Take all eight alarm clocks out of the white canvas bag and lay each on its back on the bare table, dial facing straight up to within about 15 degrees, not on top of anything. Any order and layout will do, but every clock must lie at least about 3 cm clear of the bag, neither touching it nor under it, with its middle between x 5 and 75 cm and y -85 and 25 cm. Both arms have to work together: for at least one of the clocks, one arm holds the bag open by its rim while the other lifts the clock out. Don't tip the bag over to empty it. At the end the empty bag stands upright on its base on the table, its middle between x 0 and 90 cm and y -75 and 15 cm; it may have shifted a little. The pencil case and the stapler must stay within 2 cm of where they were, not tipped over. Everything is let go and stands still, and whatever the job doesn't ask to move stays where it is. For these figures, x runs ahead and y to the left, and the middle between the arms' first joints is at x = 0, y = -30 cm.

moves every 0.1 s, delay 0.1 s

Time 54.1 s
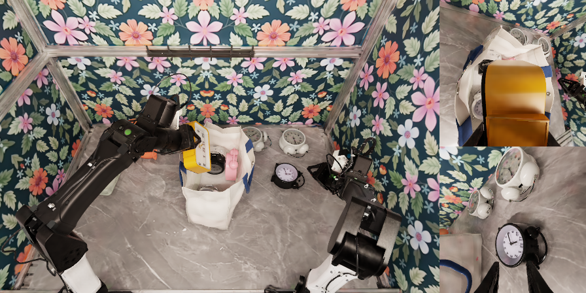C550 R584699383465561571572566479030 L479650375547569556586450489043

L500499503
hold
hold
hold
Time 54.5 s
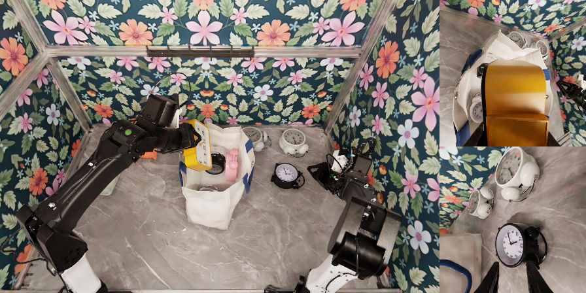C550 R584699383465561571572566479030 L479650376547567557586449489043

hold
R490490498501495499500 L488491498501496496490
R479480496501490498500 L477481497503493492490
R461460493503481496500 L455468493505485484490
R445441491505473494500 L439453490508480478490
R435429488506467493500 L428455488510475473490
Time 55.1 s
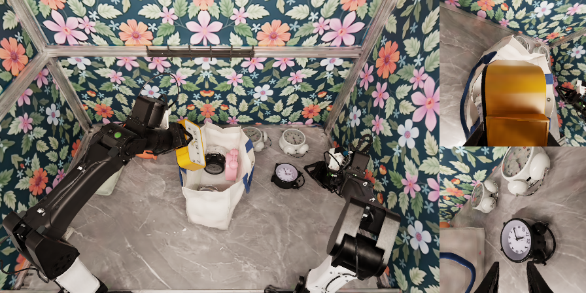C550 R579695382459562567574565485030 L470649376546564561583444498043

R432429483505465493500 L425464490511473471490
R430438477502465493500 L431495492508473472490
R429446472500465493500 L437518496507473473490
R427450470499464493500 L451540500506475475490
